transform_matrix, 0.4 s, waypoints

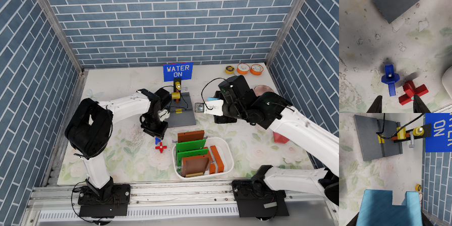R 253 -142 247, 64 22 -74, 76 -4 64, 63. L 235 94 60, -9 -10 -99, -49 -86 13, 41. Camera -179 35 836, 57 0 -82, -3 -100 -2
right matrix: -0.110 0.764 0.635 0.253 0.975 -0.042 0.219 -0.142 0.194 0.643 -0.741 0.247; gripper: 0.063
left matrix: 0.866 -0.490 -0.094 0.235 -0.498 -0.861 -0.101 0.094 -0.031 0.135 -0.990 0.060; gripper: 0.041

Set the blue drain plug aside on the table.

right matrix: -0.681 0.455 0.573 0.162 0.687 0.669 0.285 -0.188 -0.254 0.588 -0.768 0.267; gripper: 0.022
left matrix: 0.905 -0.420 -0.063 0.245 -0.419 -0.907 0.030 0.095 -0.070 0.000 -0.998 0.054; gripper: 0.039
